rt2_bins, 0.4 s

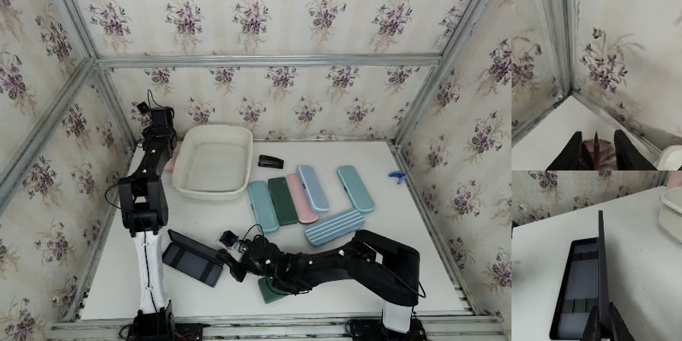R 199 157 86, 39 84 -38, 90 -43 -4, 8. L 658 427 167, 76 49 -43, 59 -79 13, 29. Camera -147 67 878, 64 -2 -77, -2 -100 1

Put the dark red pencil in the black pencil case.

0 128 128 128 128 128 128 255 128 128 120 128 128 128 174
